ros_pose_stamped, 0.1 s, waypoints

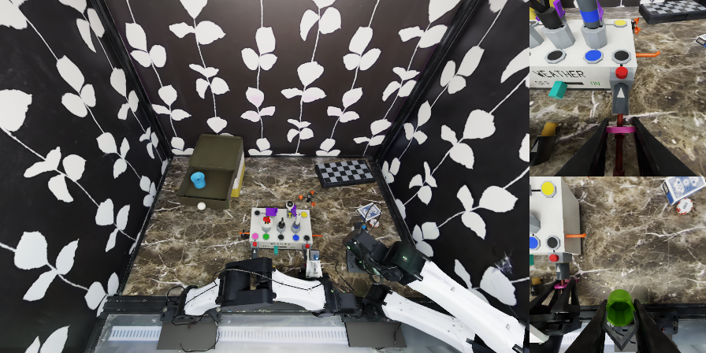R 129 -239 152, 39 0 -92, -4 -100 -1, 33. L 133 -102 56, 80 0 -60, 0 -100 -1, 33. Camera -118 68 886, 63 -1 -77, 0 -100 1
right_pose: {position: {x: 0.1286, y: -0.2390, z: 0.1517}, orientation: {x: -0.980, y: 0.021, z: -0.199, w: 0.002}}
right_gripper: {position: 0.0332}
left_pose: {position: {x: 0.1330, y: -0.1018, z: 0.0560}, orientation: {x: -0.894, y: 0.004, z: -0.448, w: 0.004}}
left_gripper: {position: 0.0332}

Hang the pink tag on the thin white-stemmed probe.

right_pose: {position: {x: 0.1291, y: -0.2389, z: 0.1519}, orientation: {x: -0.980, y: 0.020, z: -0.199, w: 0.000}}
right_gripper: {position: 0.0237}
left_pose: {position: {x: 0.1328, y: -0.1017, z: 0.0578}, orientation: {x: -0.894, y: 0.004, z: -0.448, w: -0.001}}
left_gripper: {position: 0.0236}
